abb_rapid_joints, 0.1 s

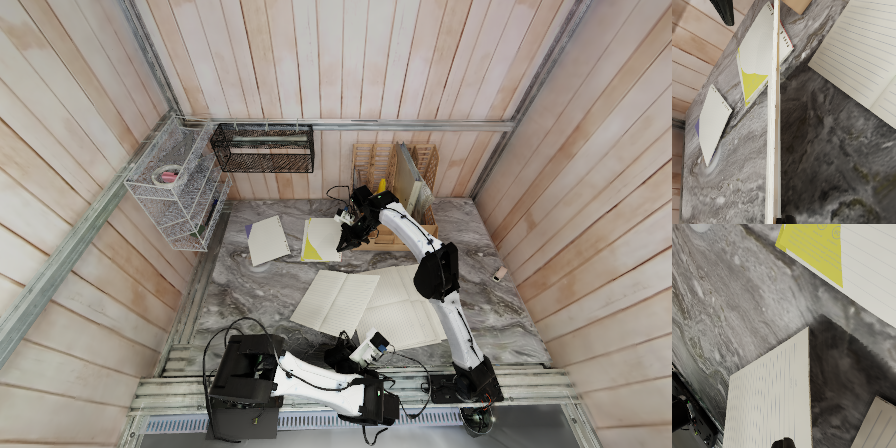R joints 29 141 140 -77 -40 11, 394 39 134, -19 63 -75, 31 -69 -66, 0. L joints -99 102 66 -79 -64 -64, 110 37 143, 92 4 -39, -29 -61 -74, 1. Camera -113 68 884, 63 -2 -77, -2 -100 1
T_ROB_R: MoveAbsJ [29.3,141.3,139.8,-77.5,-39.8,10.9], vmax, fine, tool0;
T_ROB_R: g_MoveTo 0.0;
T_ROB_L: MoveAbsJ [-99.0,102.4,66.0,-78.6,-64.3,-64.1], vmax, fine, tool0;
T_ROB_L: g_MoveTo 1.4;

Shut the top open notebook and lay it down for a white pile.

T_ROB_R: MoveAbsJ [32.8,156.3,150.8,-76.3,-45.4,12.4], vmax, fine, tool0;
T_ROB_L: MoveAbsJ [-100.1,110.8,61.6,-72.2,-63.5,-63.4], vmax, fine, tool0;
T_ROB_L: g_MoveTo 0.0;
